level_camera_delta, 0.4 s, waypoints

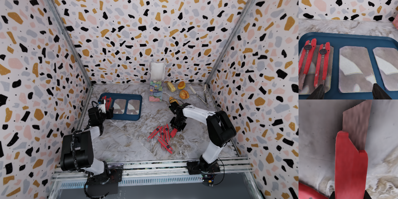R 219 852 390, -2 99 -10, 81 -4 -58, 32. L -279 766 511, 13 40 91, 99 -13 -9, 62. Camera 882, 2 79 62, 100 -3 0

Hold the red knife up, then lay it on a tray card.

R459444504502501501468 L524506467492497491501
